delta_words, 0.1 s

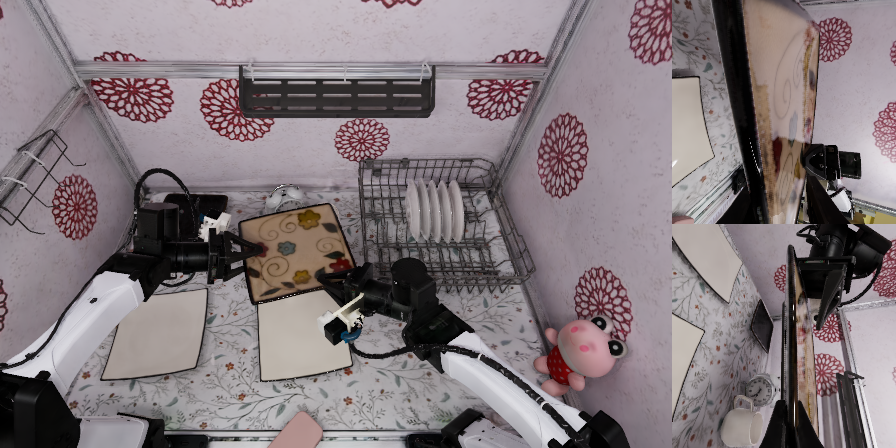R -20 628 367, -88 20 42, -9 -96 27, 7. L -163 622 421, 93 30 23, 29 -95 8, 35. Camera 896, 0 78 63, 100 0 0

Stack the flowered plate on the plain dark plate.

R right 0 close 7 L down 7 away 4 tipnear 1 ccw 2 open 1
